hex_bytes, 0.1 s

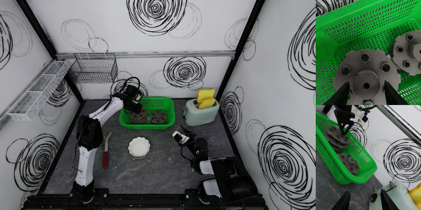R 118 725 464, -51 3 86, 62 -68 39, 48. L -155 756 649, 19 88 43, 92 0 -40, 56. Camera 882, -1 74 67, 100 1 0

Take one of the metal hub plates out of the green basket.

8FB78E8408718F36A07A5800800800800800800814
